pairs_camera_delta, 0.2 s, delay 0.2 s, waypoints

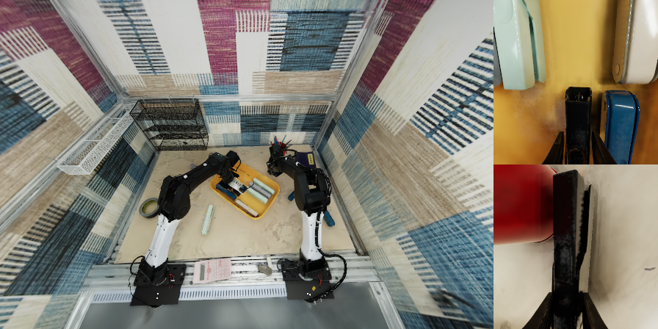R 169 27 952, 4 14 99, 55 82 -14, 29. L -76 132 857, 22 63 74, -61 68 -40, 26. Camera 794, -1 -63 -78

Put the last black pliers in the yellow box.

R: position x=+5 y=-9 z=-36 rotation rx=-0.3 ry=+0.0 rz=-0.5 grip=-29 | L: position x=-2 y=-18 z=-26 rotation rx=+0.6 ry=+0.1 rz=-0.3 grip=-1
